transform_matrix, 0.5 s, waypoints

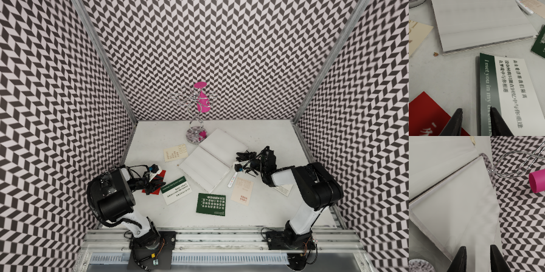R 392 -117 79, 66 66 -35, 49 -3 87, 23. L 259 297 50, 35 -75 -56, -86 -49 13, 32. Camera -108 61 881, 63 1 -78, 0 -100 -1
right matrix: -0.569 0.492 0.659 0.392 0.747 -0.026 0.664 -0.117 0.345 0.870 -0.353 0.079; gripper: 0.023
left matrix: 0.367 -0.862 0.349 0.259 -0.435 -0.491 -0.755 0.297 0.822 0.125 -0.555 0.050; gripper: 0.032

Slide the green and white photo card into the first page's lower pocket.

right matrix: -0.450 0.592 0.669 0.360 0.745 -0.166 0.646 -0.071 0.493 0.789 -0.366 0.096; gripper: 0.016
left matrix: 0.353 -0.865 0.357 0.259 -0.431 -0.488 -0.759 0.296 0.830 0.114 -0.545 0.052; gripper: 0.031
